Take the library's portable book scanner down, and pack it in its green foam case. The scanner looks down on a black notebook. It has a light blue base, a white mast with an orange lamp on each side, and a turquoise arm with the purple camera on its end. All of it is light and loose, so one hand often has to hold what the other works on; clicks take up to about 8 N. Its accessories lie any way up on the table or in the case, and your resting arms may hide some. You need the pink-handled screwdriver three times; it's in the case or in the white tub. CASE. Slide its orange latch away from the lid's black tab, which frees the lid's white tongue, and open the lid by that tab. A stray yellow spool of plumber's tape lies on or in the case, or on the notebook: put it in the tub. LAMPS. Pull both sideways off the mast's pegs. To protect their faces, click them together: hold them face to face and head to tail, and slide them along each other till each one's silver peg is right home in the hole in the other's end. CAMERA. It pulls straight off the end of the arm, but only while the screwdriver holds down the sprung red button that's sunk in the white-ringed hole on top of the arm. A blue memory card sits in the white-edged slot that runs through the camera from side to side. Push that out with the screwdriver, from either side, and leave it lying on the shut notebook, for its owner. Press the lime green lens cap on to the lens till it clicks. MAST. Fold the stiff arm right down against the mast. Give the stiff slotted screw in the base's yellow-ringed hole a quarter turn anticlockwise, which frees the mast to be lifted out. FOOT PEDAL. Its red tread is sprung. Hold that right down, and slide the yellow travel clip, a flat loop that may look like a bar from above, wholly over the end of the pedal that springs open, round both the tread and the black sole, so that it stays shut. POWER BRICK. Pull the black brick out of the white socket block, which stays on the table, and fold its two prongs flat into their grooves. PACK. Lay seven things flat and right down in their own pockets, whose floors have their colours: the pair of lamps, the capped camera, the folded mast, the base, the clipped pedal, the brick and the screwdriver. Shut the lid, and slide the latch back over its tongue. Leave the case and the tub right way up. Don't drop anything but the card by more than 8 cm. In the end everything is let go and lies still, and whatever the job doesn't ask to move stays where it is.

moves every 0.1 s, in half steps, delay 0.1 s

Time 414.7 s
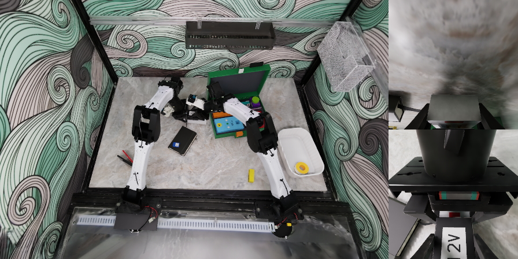C560 R493724408422562510514501599044 L487735409540592495514500599050

R493466503507498507490 L492512500499498506490
R493468503507498507490 L492512500499498506490
R494478503505498505490 L492512500499498506490
R499504506 L492512500499498506490
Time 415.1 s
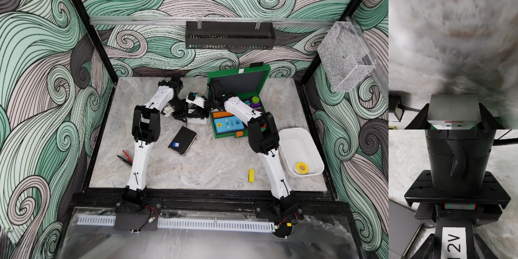C560 R492718408420559510512499599044 L487735409540592495514500599050

R500518508 L492512500499498506490
R500516508 L491512498499498506490
R500516508 L490512500499498506490
R500516508 L492512500499498506490
R500516508 L491512498499498506490
